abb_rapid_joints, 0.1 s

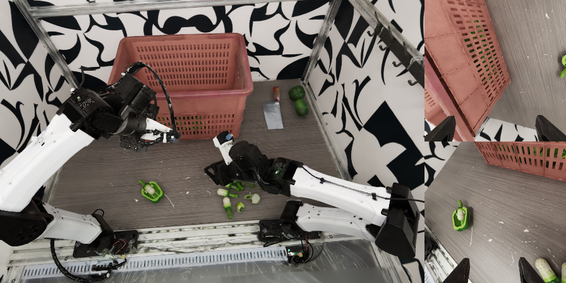R joints 55 50 33 -21 1 30, 172 -65 171, 47 64 -61, 52 -76 -39, 51. L joints -46 80 94 -75 -19 71, 243 119 306, 53 -12 -84, -77 36 -53, 84. Camera -186 -45 841, 57 -3 -82, -7 -100 -2
T_ROB_R: MoveAbsJ [55.1,49.7,33.3,-21.0,1.1,30.5], vmax, fine, tool0;
T_ROB_R: g_MoveTo 51.4;
T_ROB_L: MoveAbsJ [-45.6,79.5,94.4,-74.6,-19.0,71.2], vmax, fine, tool0;
T_ROB_L: g_MoveTo 84.4;

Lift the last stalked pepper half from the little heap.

T_ROB_R: MoveAbsJ [60.9,54.8,38.8,-13.0,14.7,40.6], vmax, fine, tool0;
T_ROB_R: g_MoveTo 52.1;
T_ROB_L: MoveAbsJ [-49.7,77.9,87.6,-75.2,-24.5,70.7], vmax, fine, tool0;
T_ROB_L: g_MoveTo 84.2;
